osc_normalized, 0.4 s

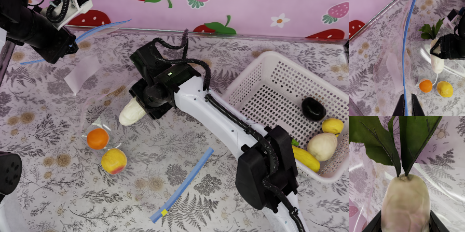R 422 91 96, 29 36 -88, -58 -67 -47, 51. L 420 229 312, 40 -29 -87, -66 -75 -5, 8. Camera -17 4 839, 48 0 -88, 5 -100 2

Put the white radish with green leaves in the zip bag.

[0.029, 0.066, -0.159, 0.004, -0.013, 0.005, 0.82, 0.000, 0.000, 0.000, 0.000, 0.000, 0.000, 1.00]
